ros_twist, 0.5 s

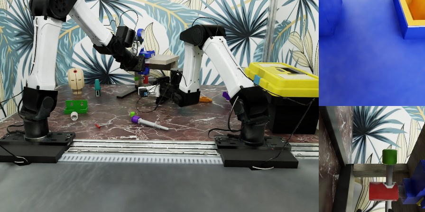R 453 8 72, 75 67 2, -2 -1 100, 24. L 459 53 143, 81 -34 -48, -39 -92 -1, 26. Camera -658 -73 354, 95 4 -32, 4 -100 0

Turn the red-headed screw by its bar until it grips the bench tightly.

right_twist: {linear: {x: -0.015, y: 0.062, z: -0.007}, angular: {x: -0.01, y: 0.00, z: -0.34}}
right_gripper: {position: 0.024}
left_twist: {linear: {x: 0.000, y: 0.000, z: 0.000}, angular: {x: 0.00, y: 0.00, z: 0.00}}
left_gripper: {position: 0.000}
